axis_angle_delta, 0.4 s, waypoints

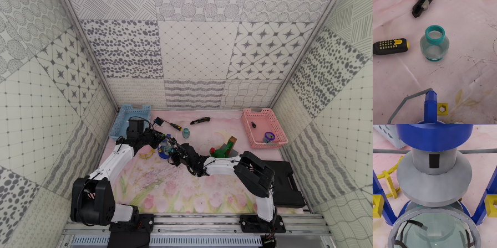R 333 135 92, 60 62 -49, 72 -69 1, 34. L 375 185 184, 58 -56 -59, -69 -73 1, 23. Camera -112 59 886, 63 0 -77, 1 -100 1

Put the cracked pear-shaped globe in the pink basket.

right position: -2.5 -3.2 0.9; rotation: -0.81 0.52 -0.26 3.1; gripper: 2.9
left position: -0.7 1.0 3.9; rotation: 0.56 0.82 0.14 3.1; gripper: 3.4
